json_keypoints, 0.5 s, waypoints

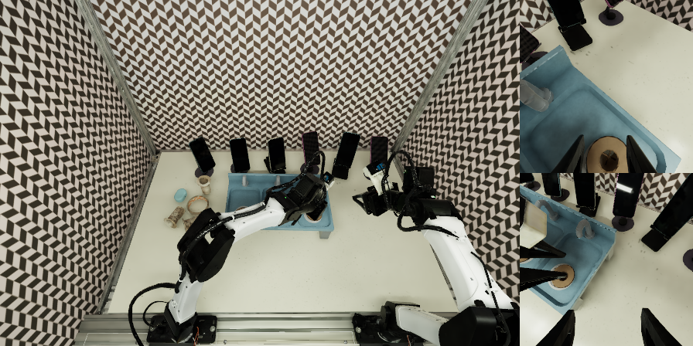R 335 -254 226, 65 38 -66, 50 -87 -1, 55. L 362 -132 145, 49 -58 -65, -76 -65 1, 36. Camera -117 67 892, 63 1 -78, 0 -100 -1
{"right": {"points": [257.1, -299.6, 305.3, 316.1, -220.9, 227.0, 353.7, -286.1, 226.0]}, "left": {"points": [303.2, -62.2, 222.6, 340.1, -150.5, 144.9, 383.1, -114.1, 144.4]}}

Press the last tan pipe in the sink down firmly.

{"right": {"points": [257.0, -299.4, 305.4, 316.0, -220.7, 226.9, 353.8, -286.4, 226.0]}, "left": {"points": [306.7, -71.9, 201.4, 322.6, -133.6, 96.0, 365.0, -97.4, 95.9]}}
